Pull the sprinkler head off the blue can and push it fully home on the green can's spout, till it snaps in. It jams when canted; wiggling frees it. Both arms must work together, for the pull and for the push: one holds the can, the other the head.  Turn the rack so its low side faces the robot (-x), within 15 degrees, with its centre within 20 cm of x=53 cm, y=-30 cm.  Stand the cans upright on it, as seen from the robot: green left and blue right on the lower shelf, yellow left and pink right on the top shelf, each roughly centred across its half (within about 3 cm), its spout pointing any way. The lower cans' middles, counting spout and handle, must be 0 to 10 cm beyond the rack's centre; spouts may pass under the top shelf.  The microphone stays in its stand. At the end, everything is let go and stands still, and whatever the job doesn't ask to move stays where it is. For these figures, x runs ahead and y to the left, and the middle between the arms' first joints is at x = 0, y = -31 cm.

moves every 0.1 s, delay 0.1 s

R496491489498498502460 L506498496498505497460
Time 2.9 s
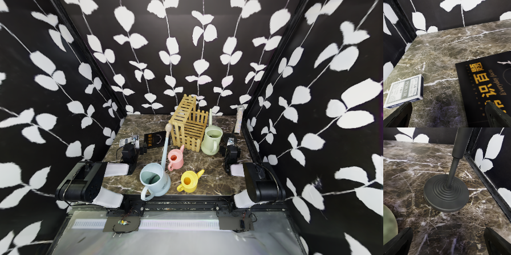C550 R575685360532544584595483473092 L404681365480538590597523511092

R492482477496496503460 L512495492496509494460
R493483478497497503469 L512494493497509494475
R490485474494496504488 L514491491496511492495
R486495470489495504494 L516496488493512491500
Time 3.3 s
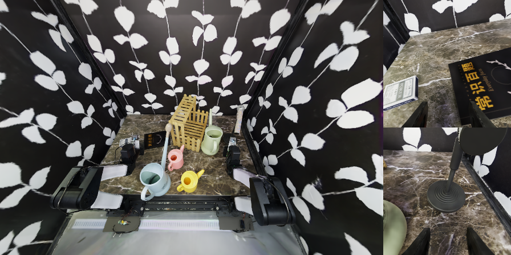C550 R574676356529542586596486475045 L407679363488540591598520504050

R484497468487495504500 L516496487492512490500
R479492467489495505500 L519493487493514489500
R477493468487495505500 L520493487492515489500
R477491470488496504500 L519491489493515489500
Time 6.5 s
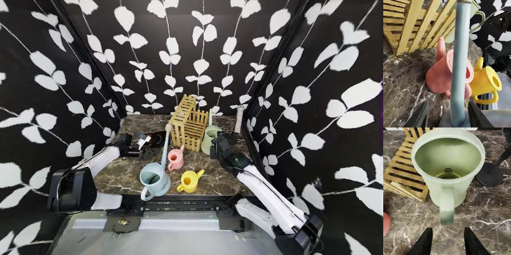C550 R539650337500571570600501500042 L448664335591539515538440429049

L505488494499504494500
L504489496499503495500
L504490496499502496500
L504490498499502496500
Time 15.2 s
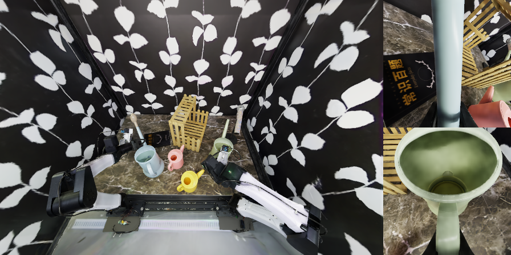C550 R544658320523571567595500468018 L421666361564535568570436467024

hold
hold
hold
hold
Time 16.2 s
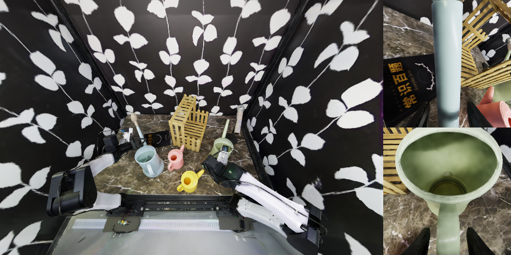C550 R544657320523571567595499469049 L421665362564534569570437466047

R494469480499499507500 L484496477
R500468483498499510500 L486492471498502499500
R506473492496499513500 L485488465498504499500
R503476497494497515500 L483488462498505499500
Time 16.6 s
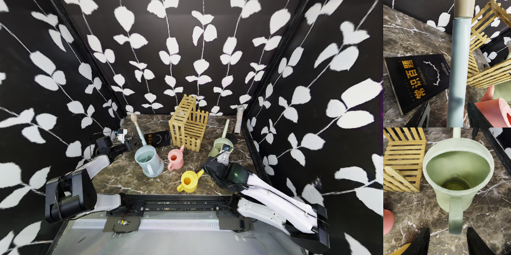C550 R542645316513571570596509472049 L412663356561535571572438468047

R499487499494496511500 L491492470497505498500
R490490506494492512500 L503497477497505498500
R484491514494489515500 L513502484497506497500
R480487525495488520500 L513501488498505497500
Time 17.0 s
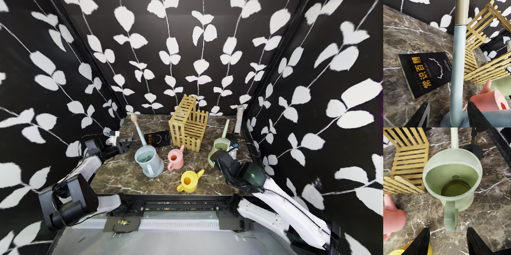C550 R545640317505574567594519471049 L407661351562536570572438469047

R473485531497485523500 L511500491498504497500
R466487536499482524500 L510499492499503497500
R463489539499481525500 L508499493499502498500
R461487542501481527500 L506500495
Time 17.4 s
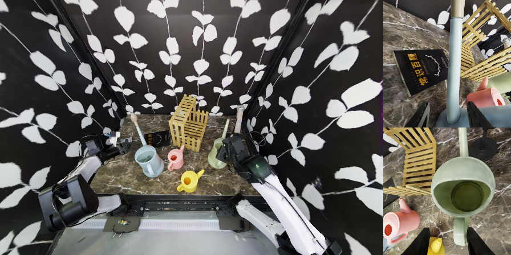C550 R543638326491577564591533473049 L408660350563535569571437468047

R462482544503481528500 L504503496
R462480544504481529500 L503505497
R464477545505482529500 L501505498
R464476545506482530500 L501504499
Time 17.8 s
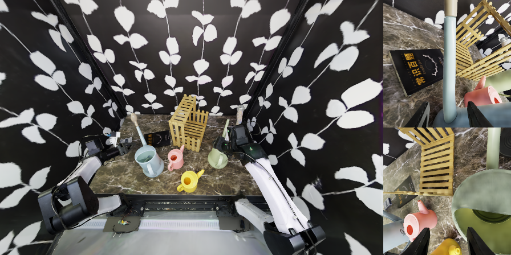C550 R538639339469575558584551479049 L410660349564535568570436467047

R465476546506482530500
R471479532506485524500
R472478532506486523500
R472476534505486525500
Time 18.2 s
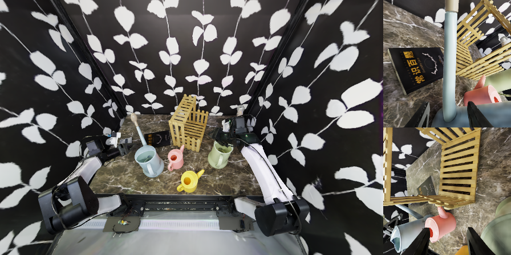C550 R532638351448566554572568487049 L410661349565535568569436467047

R473477542504487527500
R473480544503487528500
R472481542503486529500
R472477541504486530500
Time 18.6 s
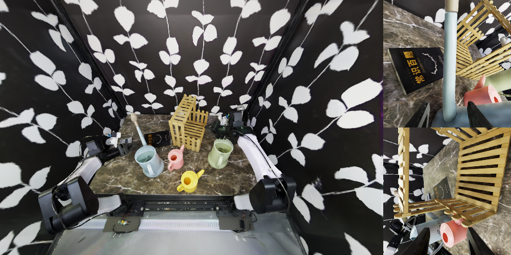C550 R525637366430552548555583491049 L410660349565535568569436467047

R474477542504486530500
R475477542503486530500
R480478529504488524500
R482479526504488523500
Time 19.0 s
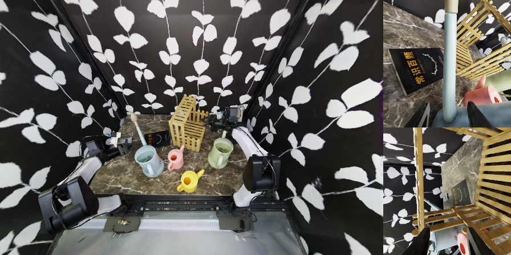C550 R519637378417536543537593494049 L410660349564535568569436467047

R484479523504488521500
R484481525504488520500
R488486517503490516500
R489487511502490514500
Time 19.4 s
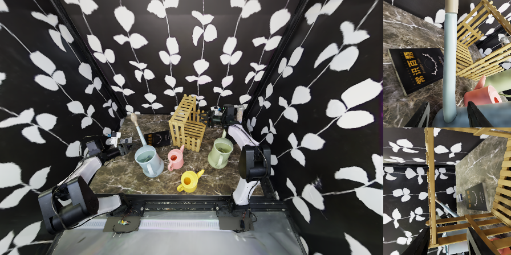C550 R516635387410521539521598495049 L410660349564535568569436467047

R491485509503490513500
R491487509503490512500
R492491508503491510500
R493494506502492509500
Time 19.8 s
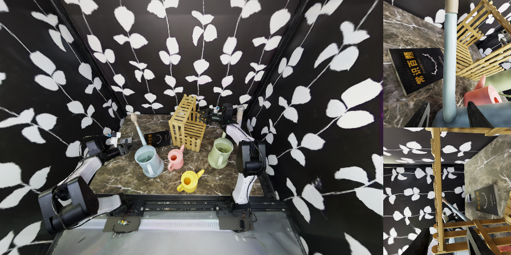C550 R514633392408512536511599496049 L410660349564535568569436467047

R493493505503492508500
R493493504503492507500
R493494504503492507500
R493495501502492506500
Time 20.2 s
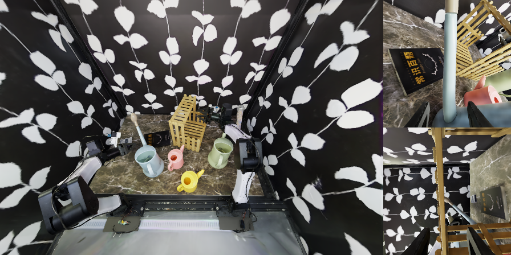C550 R513633395406505535504600496049 L410660349564535568569436467047

R494497499502492504500
R494497496502493502500
R495497495503493501500
R495499495502494501500
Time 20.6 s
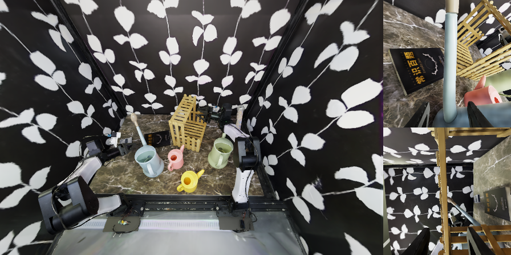C550 R513632396406502534501600496049 L410660349564535568570436467047

R495500495502494501500
R496501496502495501500
R497502498501496501500
R498501499
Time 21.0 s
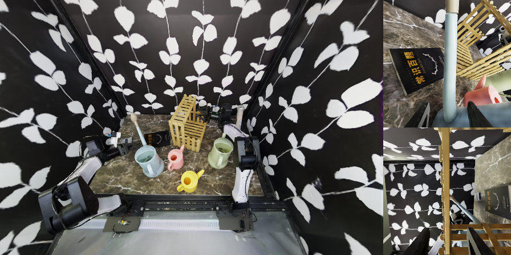C550 R512632395405501530500600498049 L410660349564535568570436467047

hold
hold
hold
hold
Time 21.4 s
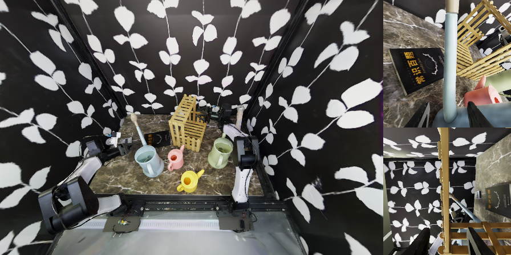C550 R511632395404500528500600498049 L410660349564535568570436467047

hold
R490499503
R480497505501501499500
R472498508
R472502509
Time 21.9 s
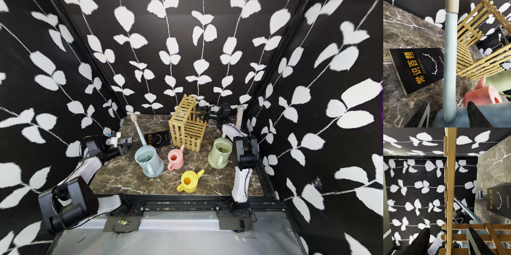C550 R506629395403499526500600501049 L410660349564535568570436467047

R478507511498503499500
R489510511497504499500
R493509511497505499500
R494507510498504499500
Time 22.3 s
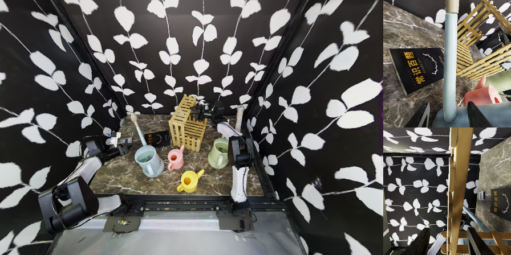C550 R499630397403500526500600501049 L410660349564535568570436467047

R493506509498504499500
R492506508499503499500
R492507508498503499500
R493507508498502499500
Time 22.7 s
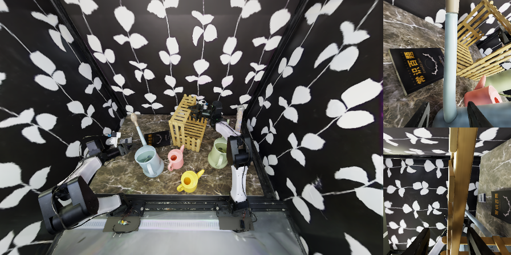C550 R497629398404499526500600501049 L410660349564535568570436467047

R493507508498502499500
R496507506498502499500
R498507505498503499500
R500507505498503499500
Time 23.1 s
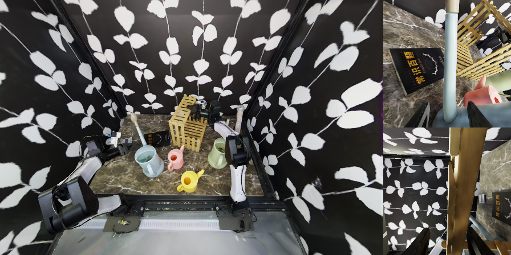C550 R494629399404499526500600501049 L410661349564535568570436467047

R501507505498503499500
R501507504498502499500
R501507504498502499500
R501506503
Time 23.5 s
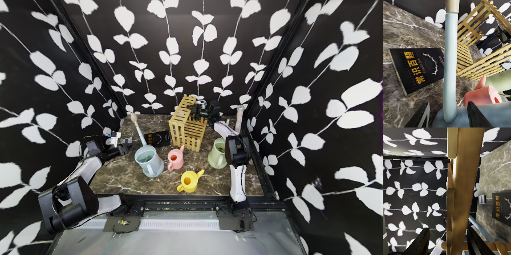C550 R494630399404500528500600500049 L410661349564535568570436467047

R501505502
R501504501
R501502501
R500502500
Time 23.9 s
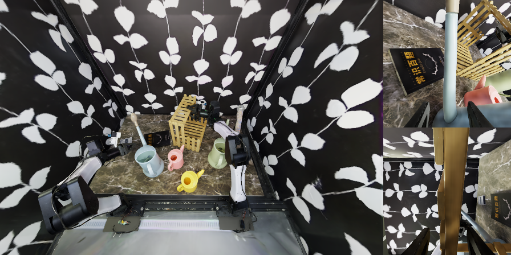C550 R494631400404501529500600499049 L410661349564535568570436467047

hold
hold
hold
hold
R500500500500500500460
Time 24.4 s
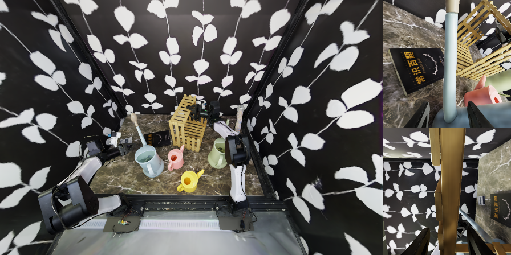C550 R494631400404501529501600499049 L410661349564535568570436467047

R500500500500500500460
R501492499503500500470
R501484498505500501487
R501477497508500502488
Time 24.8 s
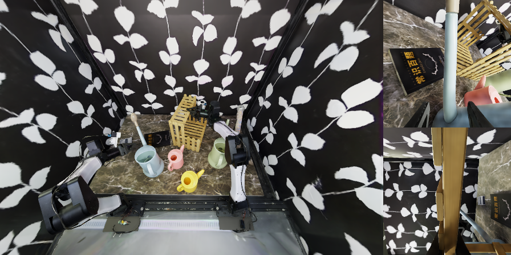C550 R494631400404501529501600500013 L410661349564535568570436467047

R501469496511500502488
R507460498511502502490
R513450501511505502490
R524442506511510502490
R532434510512515503490
R530436508512514503490
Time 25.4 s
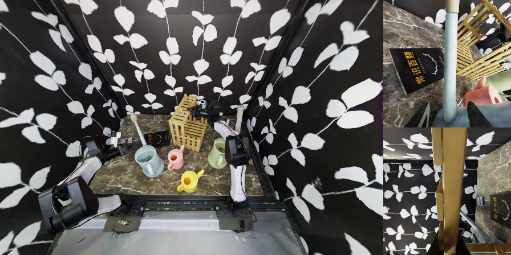C550 R495630401405502531502600499013 L410661349564535568570436467047

R531433508513517504490
R529430506513520505490
R522431500514516505490
R520430497515517505490
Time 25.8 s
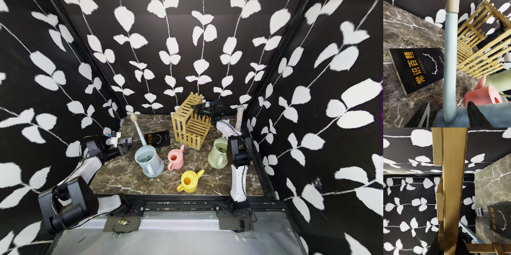C550 R502629408412504547503600496013 L410661349564535568570436467047

R516431493516512505490
R516429493516515506490
R513429491517511506490
R512429489517508506490
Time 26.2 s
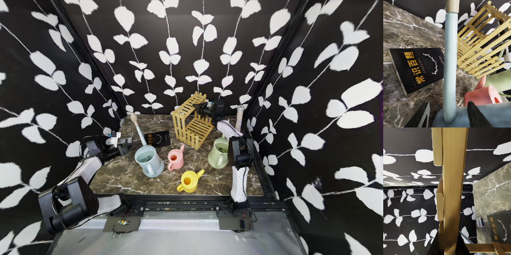C550 R505629410418505556503600495013 L410661349564535568570436467047

R509430487517505505490
R507430484518502505490
R506430483518501505490
R505430483518501505490
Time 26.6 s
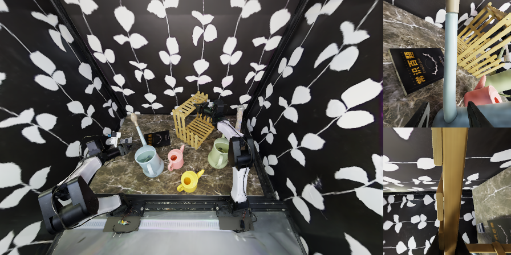C550 R507629411421505561503600494013 L410661349564535568570436467047

R507430487518507505490
R509433493518513505490
R510443500516518505490
R508456505514521506490
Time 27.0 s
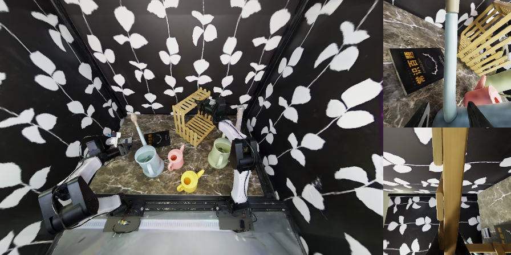C550 R509617410427499568500600501013 L410661349564535568570436467047

R507467507511523506490
R508471507510523506490
R508467503510524506490
R509460499512525507490
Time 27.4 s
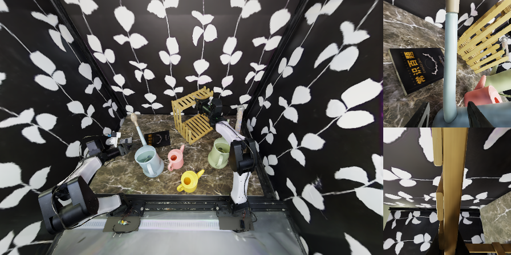C550 R509620414442500582500600500013 L410661349564535568570436467047

R509456493513525507490
R509453489514525508490
R509454483514525508490
R509455480513525509490
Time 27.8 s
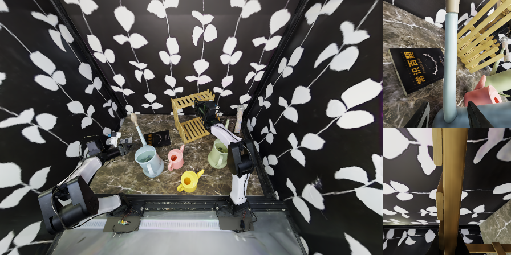C550 R508621413459502591500600498013 L410661349564535568570436467047

R509462475512526509490
R508468472512526509490
R509477473511526509490
R511484475511525510490
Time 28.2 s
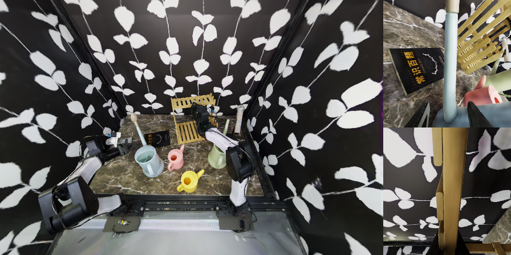C550 R506623406480501598500600499013 L410661349564535568570436467047

R513482483511519509490
R515479490512513509490
R514475496512508508490
R510475497512505508490
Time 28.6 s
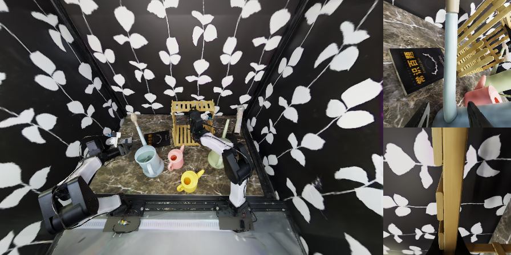C550 R506627401496501600499600499013 L410661349564535568570436467047

R506485498509503505490
R504494499506501503490
R503499500503501501490
R502497501503500502490
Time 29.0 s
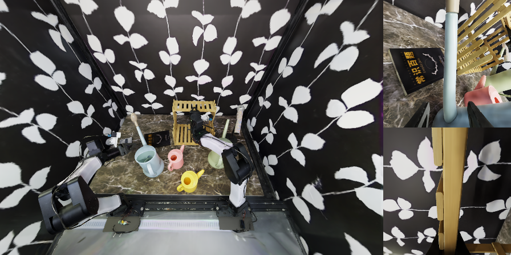C550 R508628401499499600498600501013 L410661349564535568570436467047

R501496501503500501490
R501499502
R500502502502500500490
R500503502501500500490
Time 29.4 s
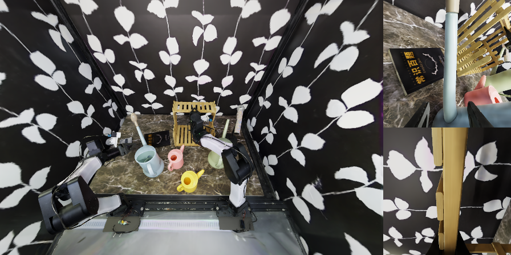C550 R508630401499501600499600499013 L410661349564535568570436467048

R499503503
R499506503500500500490
R499507503
R499506503
R500506503
R500506503
R500506503
R500506503
R499506503
R499506503
R499506503
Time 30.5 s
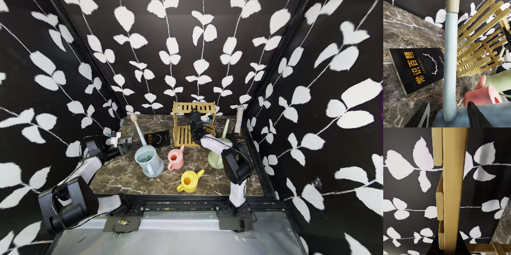C550 R508630401499501600499600499013 L410661349564535568570436467048

R499505502
R500505501
R500504501
R500504501
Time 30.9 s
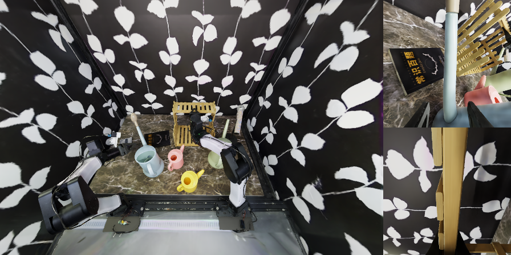C550 R508631401499500600500600500013 L410661349564535568570436467048

R500504501
R500504501
R500504501
R500504501
R500504501
R501504500
R500504500
R500504500
R500504500
R500503500
R500503500
R500503500
R500503500
R499505500498499498538 L507487497501501502500
R497507500497499496538 L515475494502502504500
R497508500497499494527 L514472494503502504500
R496513499495499490500 L516464493504501505500
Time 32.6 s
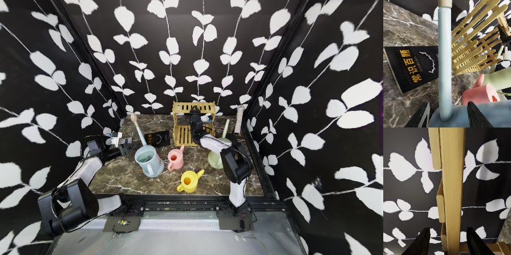C550 R508630401499498600495600502049 L414657347566536566570438464048

R495515499494499488500 L517463492504500506500
R495517499493498487500 L518464491503500506500
R495516488493498487500 L522463489504501506500
R495516477494498487500 L523465488503500506500
